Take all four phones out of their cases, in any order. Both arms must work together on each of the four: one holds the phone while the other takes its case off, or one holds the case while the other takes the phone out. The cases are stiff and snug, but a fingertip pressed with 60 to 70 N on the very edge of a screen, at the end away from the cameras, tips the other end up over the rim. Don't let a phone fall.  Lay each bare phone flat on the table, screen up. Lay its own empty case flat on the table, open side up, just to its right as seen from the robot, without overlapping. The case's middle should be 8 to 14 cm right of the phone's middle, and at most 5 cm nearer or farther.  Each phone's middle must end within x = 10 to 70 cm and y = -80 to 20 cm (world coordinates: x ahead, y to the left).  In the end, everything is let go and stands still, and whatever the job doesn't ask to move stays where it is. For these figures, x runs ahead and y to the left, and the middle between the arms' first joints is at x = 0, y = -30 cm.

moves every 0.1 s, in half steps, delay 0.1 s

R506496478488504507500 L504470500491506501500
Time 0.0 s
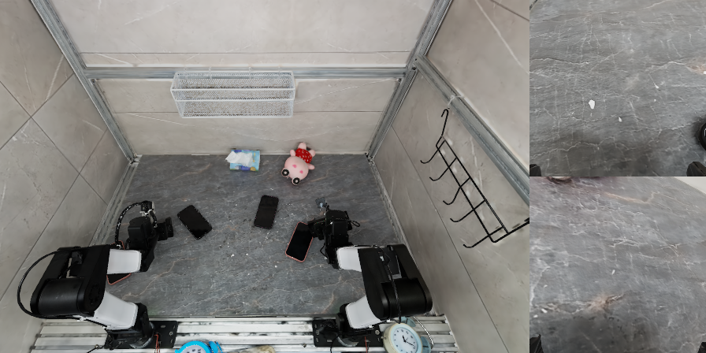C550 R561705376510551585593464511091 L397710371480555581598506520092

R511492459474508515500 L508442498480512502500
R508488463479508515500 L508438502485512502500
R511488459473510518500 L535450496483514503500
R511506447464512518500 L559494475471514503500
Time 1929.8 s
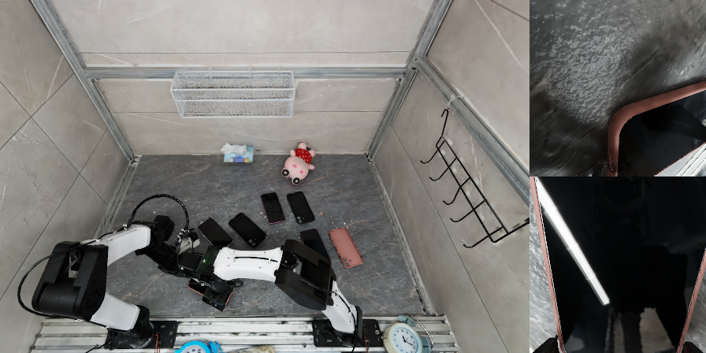C550 R470715308500600499542501591071 L438715321549584477578446469012

R523540491496500486500
R523538491496500486500
R523538491496500486500
R521538492496500486500
R521538492496500486500
R521538492497500488500
R519536493497500488500
R519536493497500488500
R521536492497500488500
R511520496499500494500
R503502501499500498500
R504498500
R504494500
R502494499
R500494500
R502494499
R502494499
R502494499
R502494499
R502494499
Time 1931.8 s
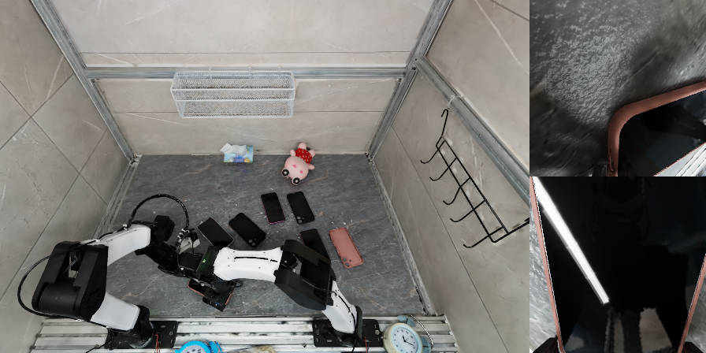C550 R470715308501600499541500591071 L438715321549584477578446469012

R500494500
R497494499
R496496500
R496496500
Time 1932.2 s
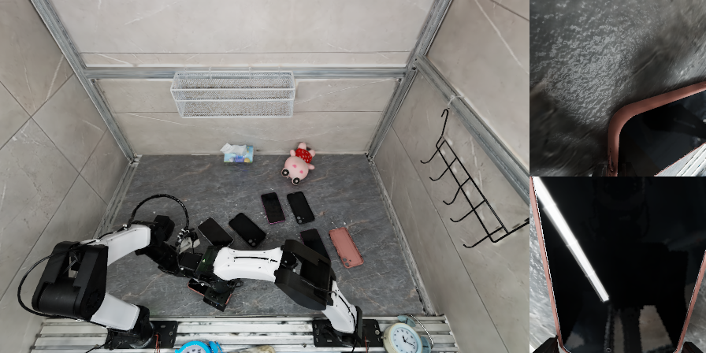C550 R470715308502600499541500591071 L438715321549584477578446469012

R497498499
R498498501
hold
R498498501501502502505
R500498500501502502506
hold
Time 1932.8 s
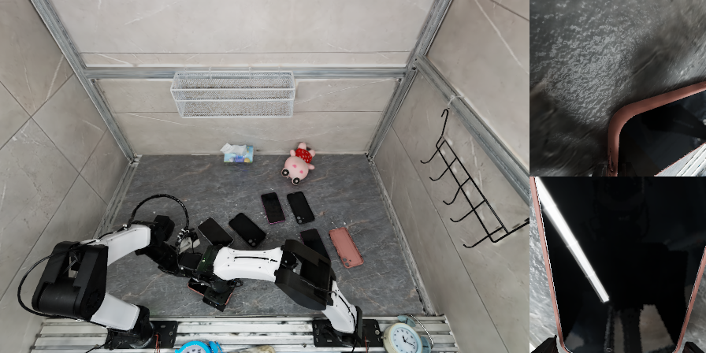C550 R470715308501600499541500591076 L438715321549584477578446469012

hold
hold
hold
hold
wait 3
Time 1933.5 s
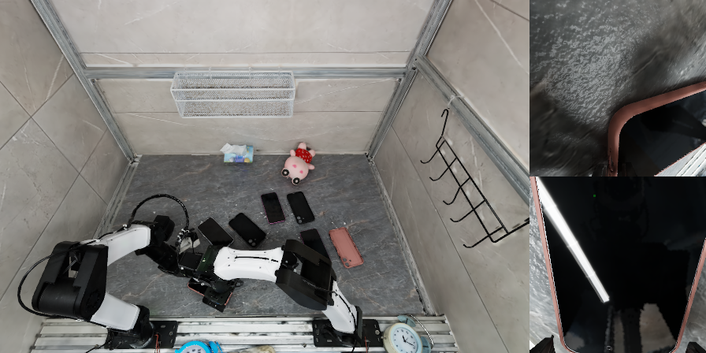C550 R470714308501600499542500591076 L438715321549584477578446469012

hold
R500502500500500500495
R500502500500500500495
hold
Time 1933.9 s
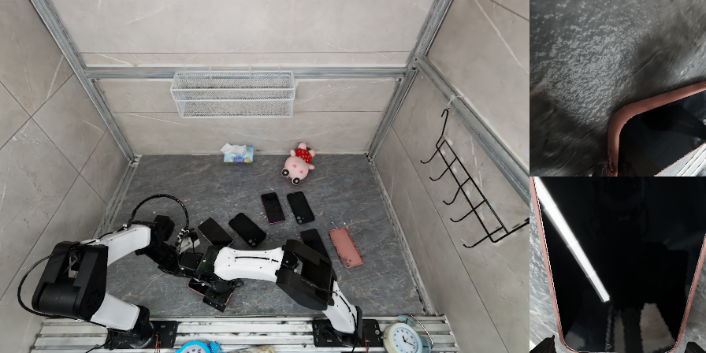C550 R471714308501600499542500591074 L438715321549584477578446469012

hold
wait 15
R500500500500500500505
R500500500500498500505
hold
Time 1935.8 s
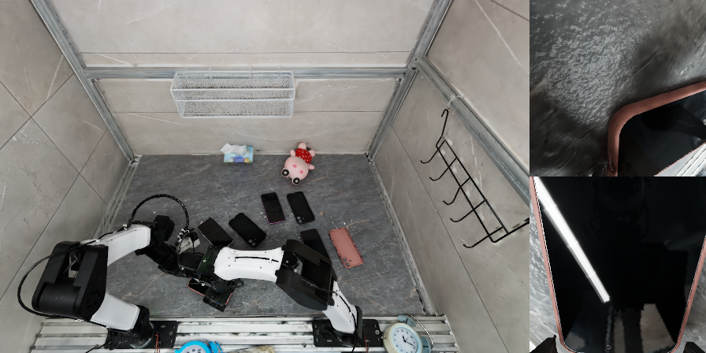C550 R471714308501600499542500591076 L438715321549584477578446469012

hold
hold
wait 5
R500500500500500500495
R500500500500500500495
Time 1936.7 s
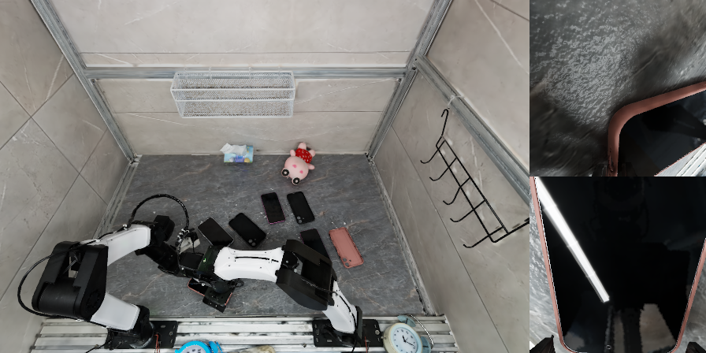C550 R471714308501600499542500591076 L438715321549584477578446469012

hold
hold
hold
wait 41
R500500500500500500513
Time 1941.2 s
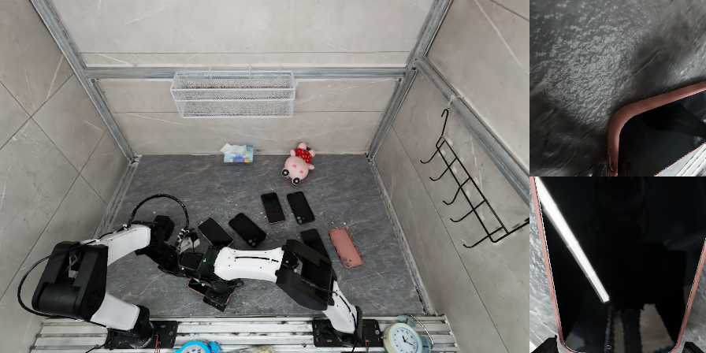C550 R471714308501600499542500591072 L438715321549584477578446469012

R500500500500500500513
R500500500500500500507
hold
hold
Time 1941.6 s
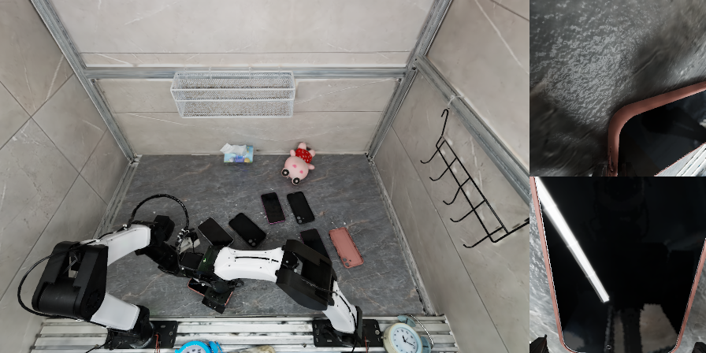C550 R471714308501600499542500591084 L438715321549584477578446469012

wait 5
R500500500500500500487
R500500500500500500487
R500500500500500500492
hold
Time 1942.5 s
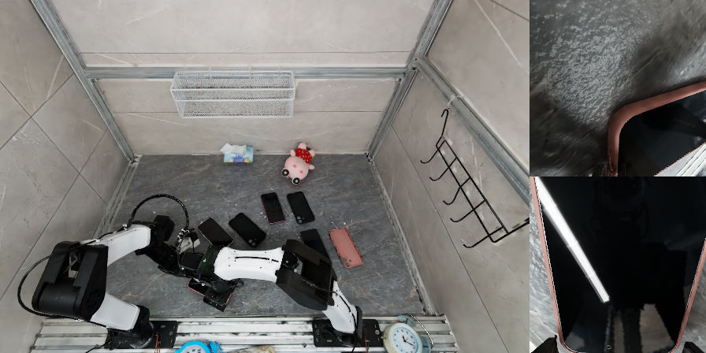C550 R471714308501600499542500591072 L438715321549584477578446469012

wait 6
R499504498
R499508498
R500510500
R500512500
R504516500500500496500
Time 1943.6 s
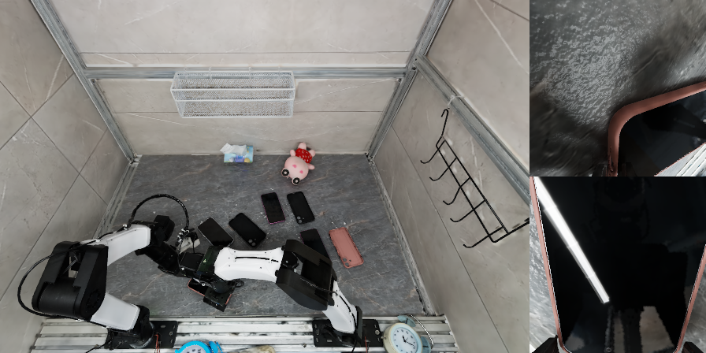C550 R471715308501600499542501591072 L438715321549584477578446469012

R508520498
R510524497498500492500
R514528496497500490500
R516532495496500489500
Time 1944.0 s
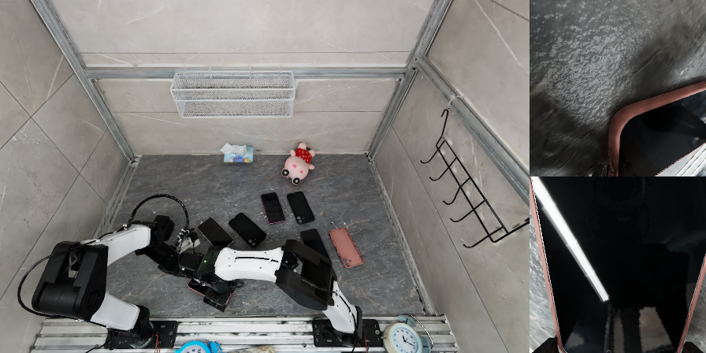C550 R471715308501600499542501591072 L438715321549584477578446469012

R519538493497500488500
R519538493497500488500
R519536493497500488500
R520536495495500487500
R520536495496502489500
R519536493497500488500
R519536493497500488500
R519536493497500488500
R520536495495500487500
R520536495495502487500
R524542493495500484500
R525548492495500484500
R529552490494500482500
R532556491495500480500
R535562489494500478500
R540566488493500476500
R540568488493500476500
R540566488493500476500
R540566488493500476500
R540566488493500476500
R540566488493500476500
R540566488493500476500
R540566488493500476500
R540566488493500476500
R540566488493500476500
R543572486492500475500
R546578487493500472500
R547580486493500472500
R551586484492500470500
R554590485491500468500
R555594484490500467500
R555594484490500467500
R555592484490500467500
R555592484490500467500
R555592484490500467500
R555592484490500467500
R554592482490500467500
R554592482490500467500
R554592482490500467500
R559598482491500466500
R562602483490500464500
R562602483490500464500
R562604483489500462500
R565610480488500460500
R565610480488500460500
R565610480489500462500
R563608482489500462500
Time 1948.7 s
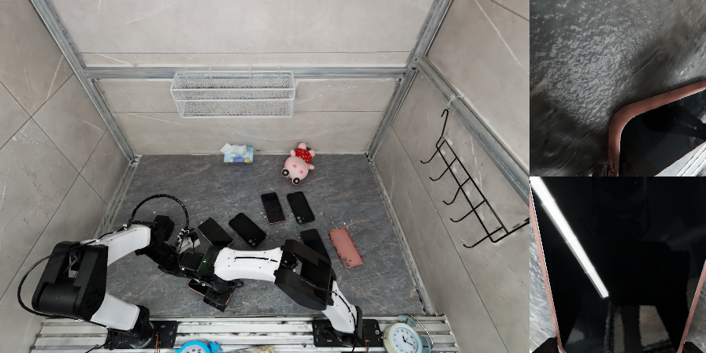C550 R471716308501600499542501591072 L438715321549584477578446469012

R563610482489500462500
R565610480489500462500
R563608482489500462500
R565610480489500462500
R565610480489500462500
R563610482489500462500
R563610482489500462500 L502502499498502501500
R563608482489500462500 L506504499
R565608480489500462500 L506504499
R563608482489500462500 L504502500
R563610482489500462500
R563608482489500462500
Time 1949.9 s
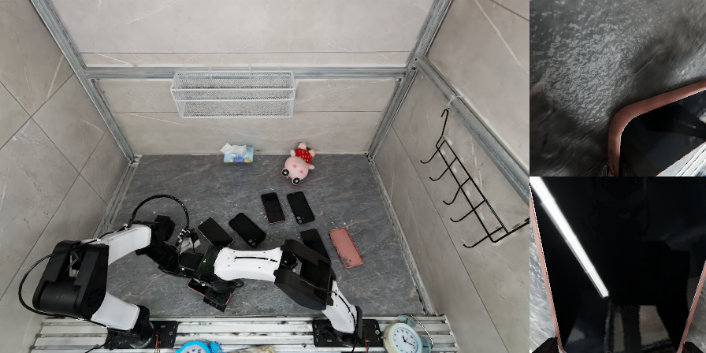C550 R471716308501600499542501591072 L439716321549584477578446469012

R565608480489500462500
R563608482489500462500
R563608482489500462500
R563610482489500462500
R565610480489500462500
R563610482490500464500
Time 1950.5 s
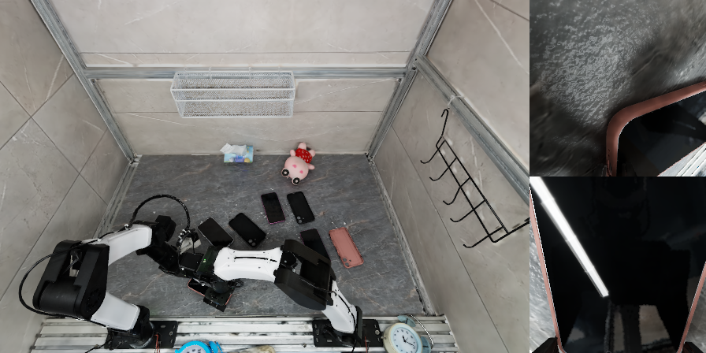C550 R471716308501600499542501591072 L439716321549584477578446469012

R563608482490500464500 L502502496497504499500
R565610480489500462500 L507504491496506500500
R565610480489500462500 L505506493496506500500
R563610482490500464500 L503506494496504500500
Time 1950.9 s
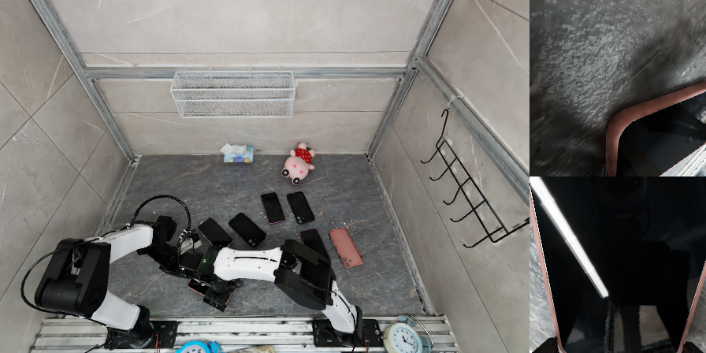C550 R471716308501600498542501591072 L439716321549584475578445469012

R563608482490500464500 L500508488494504501500
R563610482490500464500 L502512483491504501500
R565610480490500464500 L501514474489506502500
R565610480490500464500 L500518465488506503500
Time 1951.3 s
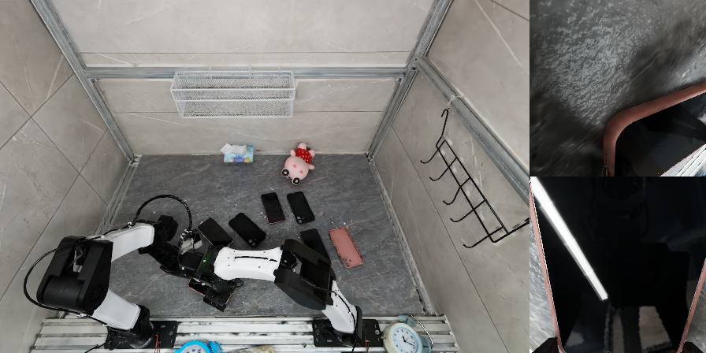C550 R471716308501600498542501591072 L440716321549583474578445470012

R565610480490500464500 L500520468490506503500
R565610480490500464500 L499524470492506502500
R565610480490500464500 L497532474494508506500
R565610480489500462500 L494538478498508508500
R565610480489500462500 L493544481498510508500
R565610480489500462500 L492548482502510511500
R565610480489500462500 L491554484503512512500
R565610480489500462500 L490558487505512513500
R565610480489500462500 L489562490508512514500
R565610480490500464500 L490558492508512514500
R565610480489500462500 L491556496510512513500
R565610480489500462500 L491556496510512513500
R565610480490500464500 L491556496510512513500
R565610480489500462500 L491556496510512513500
R565610480489500462500 L491556496510512513500
R565610480490500464500 L491556496510512513500
R565610480490500464500 L491556496510512513500
R565610480489500462500 L491556496510512513488
R565610480489500462500 L491556496510512513488
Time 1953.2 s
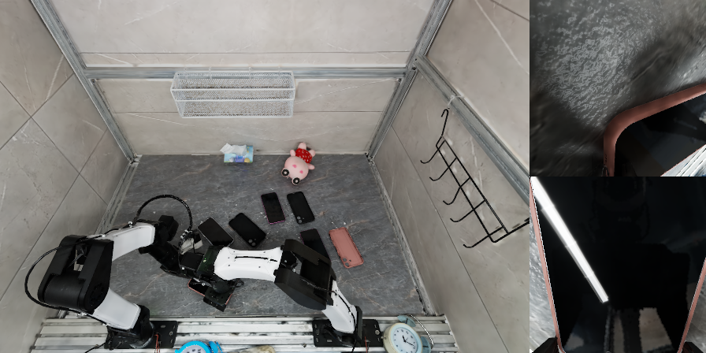C550 R471716308501600498542501591072 L440717321548583473578445469011

R565610480489500462500 L486560487506512515491
R570618480490500459500 L487558486505510513495
R567616479490500459500 L490552494509508511495
R563612482489500462500 L490552494507508512495
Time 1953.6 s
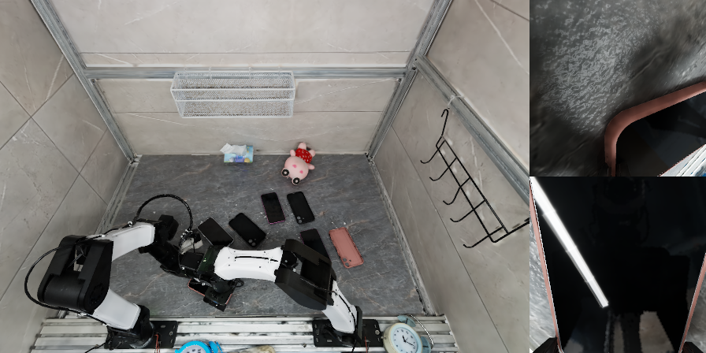C550 R471715308501600498542501591072 L439716321548584473577446468006

R564610479489500462500 L489554493507508512495
R564610479489500462500 L489554493507508512495
R565610480489500462500 L489554493507508512495
R563610482489500462500 L489554493505508513495
R563610482489500462500 L489554493505508513495
R564610479489500462500 L489552493507508512495
R563610482489500462500 L490552494507508512495
R564610479489500462500 L490552494507508512496
R564610479489500462500 L489554493505508513496
R564610479489500462500 L490552494507508512496
R563610482490500464500 L490552494507508512496
R565610480489500462500 L490552494507508512496
R564610479489500462500 L490552494507508512496
R564610479489500462500 L490552494507508512496
R563610482490500464500 L490552494507508512496
R564610479489500462500 L490552494507508512496
R565612480489500462500 L490552494507508512496
R562610480489500462500 L490552494506508510496
R559602482491500466500 L490552494504508511496
R554592482491500468500 L490552494507508512496
R549582485493500472500 L490552492507508512496
R545574485492500475500 L490552492504508511496
R545574485492500475500 L490552494506508510497
R545576485494500474500 L491552493506508510497
R545576485494500474500 L490552492504508511497
R546576484494500474500 L491552493506508510497
R546578484494500474500 L491552493506508510497
R546576484494500474500 L491552493506508510497
R545576485494500474500 L490552494506508510497
R546576484494500474500 L490552494506508510497
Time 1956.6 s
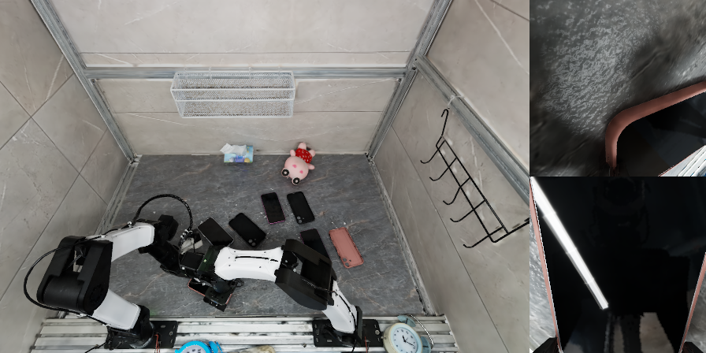C550 R471715308501600499542501591072 L439716321547584474578446467005

R546578484493500472500 L490552494507508512497
R549602485492500470500 L491552493506508510497
R555632487493500469500 L491552493506508510497
R556636486492500467500 L491552493506508510497
R552636486493500469500 L491552493506508510497
R552632486493500469500 L490552494506508510497
R544658488494500474500 L490552494507508512497
R544658488494500474500 L491552493507508512497
R544656488494500474500 L491552493506508510497
R544654488494500474500 L491552493506508510497
R544652488494500474500 L491552493506508510497
R544650488494500474500 L491552493506508510497
R542648489494500474500 L491552493506508510497
R542648489494500474500 L491552493506508510497
R542646489494500474500 L491552493506508510497
R542644489494500474500 L491552493506508510497
R542644489494500474500 L491552493504508511497
R542642489494500474500 L491552493504508511497
R542642489494500474500 L490552492504508511497
R542640489494500474500 L489554490504508511498
R500500500500500500500 L490554492504508511498
L491552493506508510498
R506514499 L491552493506508510498
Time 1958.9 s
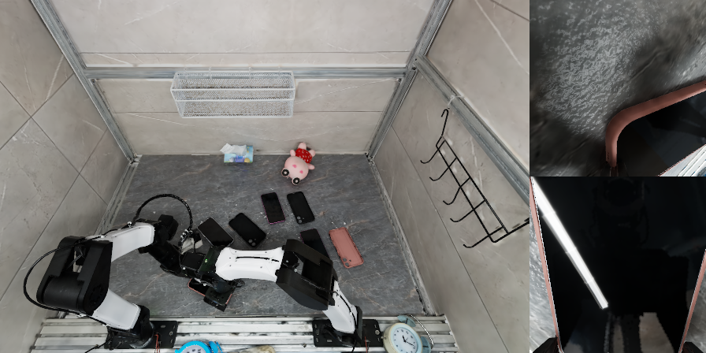C550 R471715308500600499542501591072 L439716321547584474578446467002

R508518498 L486556485503508512500
R508518498 L486554485503508512500
R508518498 L486544492504508511500
R508518498 L486540492504508511500
R508518498 L487538489505504509514
R508518498499500494500 L485540483506500506511
R508518498 L484542484504502507507
